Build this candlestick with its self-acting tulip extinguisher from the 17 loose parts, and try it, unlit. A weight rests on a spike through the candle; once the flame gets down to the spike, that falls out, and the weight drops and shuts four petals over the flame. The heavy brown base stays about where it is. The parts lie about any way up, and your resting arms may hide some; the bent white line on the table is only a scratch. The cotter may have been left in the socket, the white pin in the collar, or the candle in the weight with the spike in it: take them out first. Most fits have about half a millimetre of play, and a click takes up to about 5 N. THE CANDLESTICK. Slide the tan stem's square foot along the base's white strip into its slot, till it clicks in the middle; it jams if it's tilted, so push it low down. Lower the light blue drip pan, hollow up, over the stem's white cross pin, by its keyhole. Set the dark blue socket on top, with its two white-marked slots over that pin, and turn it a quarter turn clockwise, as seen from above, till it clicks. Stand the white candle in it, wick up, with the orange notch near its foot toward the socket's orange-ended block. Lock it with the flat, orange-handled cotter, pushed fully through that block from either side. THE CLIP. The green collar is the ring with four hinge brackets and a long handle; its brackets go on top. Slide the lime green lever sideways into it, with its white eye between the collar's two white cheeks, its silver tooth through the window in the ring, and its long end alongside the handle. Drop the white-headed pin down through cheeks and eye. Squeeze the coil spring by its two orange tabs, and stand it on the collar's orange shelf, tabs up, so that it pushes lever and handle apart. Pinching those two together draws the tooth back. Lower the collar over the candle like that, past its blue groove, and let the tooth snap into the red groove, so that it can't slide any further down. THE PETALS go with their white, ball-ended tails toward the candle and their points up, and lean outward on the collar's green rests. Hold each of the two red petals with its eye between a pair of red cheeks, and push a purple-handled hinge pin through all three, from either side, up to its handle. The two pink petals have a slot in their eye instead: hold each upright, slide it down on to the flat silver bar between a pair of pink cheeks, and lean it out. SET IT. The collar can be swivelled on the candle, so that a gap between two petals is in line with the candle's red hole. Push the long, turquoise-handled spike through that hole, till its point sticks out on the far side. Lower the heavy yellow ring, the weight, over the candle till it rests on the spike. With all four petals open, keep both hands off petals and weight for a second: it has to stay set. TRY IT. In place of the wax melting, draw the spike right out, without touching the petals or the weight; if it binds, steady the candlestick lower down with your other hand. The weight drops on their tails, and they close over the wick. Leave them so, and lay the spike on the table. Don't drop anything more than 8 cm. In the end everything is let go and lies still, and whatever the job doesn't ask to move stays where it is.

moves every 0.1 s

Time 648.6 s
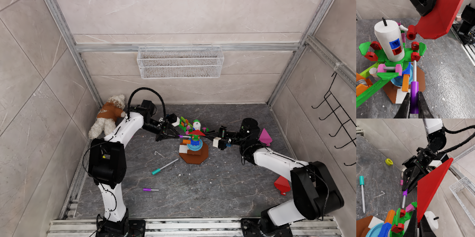C550 R527662366402506517506423564003 L504676373587549491491499400010

R498512495497498498498
R499509495497498499498
R499508495497498499498
R500508495497498499498
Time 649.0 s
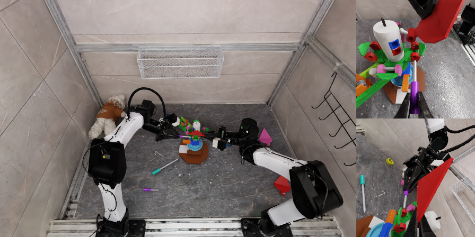C550 R527663365402507516505423563003 L504676373587549491491499400010

R500508495497498499498
R500508495496499499498
R500508496496499499498
R500506497497499499498
